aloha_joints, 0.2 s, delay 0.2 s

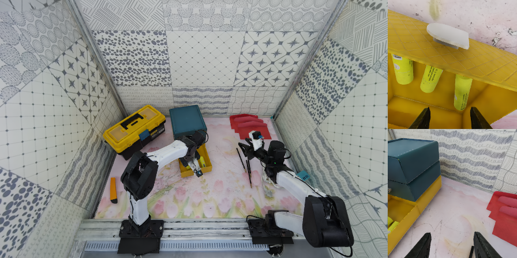R joints 0 71 31 22 -31 -10, 370 -212 198, 81 52 -27, 54 -84 0, 46. L joints -39 107 79 -50 -10 112, 324 80 85, 24 -1 -97, -49 86 -13, 43. Camera -110 63 901, 63 -1 -77, -1 -100 0
[-0.685, 1.864, 1.381, -0.879, -0.177, 1.962, 0.49, 0.004, 1.239, 0.539, 0.389, -0.544, -0.172, 0.53]

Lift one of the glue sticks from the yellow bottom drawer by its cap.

[-0.677, 2.159, 1.702, -1.237, -0.182, 1.963, 0.49, 0.004, 1.239, 0.539, 0.389, -0.544, -0.172, 0.52]
